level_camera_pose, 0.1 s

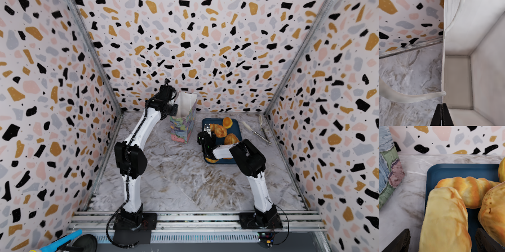R 133 851 639, 9 41 91, 100 -5 -8, 73. L -90 639 655, 14 73 67, 97 3 -24, 2. Camera 896, 2 77 64, 100 -2 0
R533713410509541591600495492073 L478660414514573567597503476002

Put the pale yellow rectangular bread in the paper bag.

R533713410509541591600495493072 L478660414514573567597503476000
